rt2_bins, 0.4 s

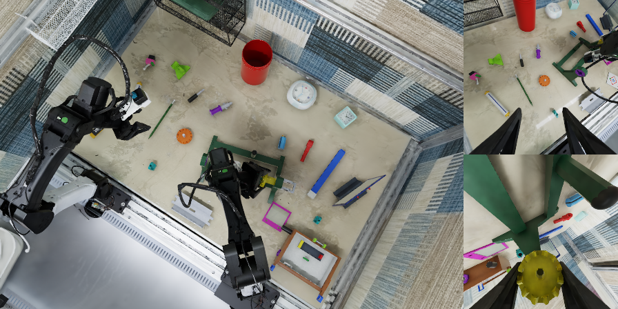R 324 -155 104, 51 -56 -65, 84 19 50, 57. L 263 248 243, 47 -38 -79, -50 -86 12, 61. Camera 163 -126 1189, 16 9 -98, 53 -85 0

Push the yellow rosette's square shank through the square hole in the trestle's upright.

0 128 129 127 129 129 128 213 128 128 128 128 128 128 86
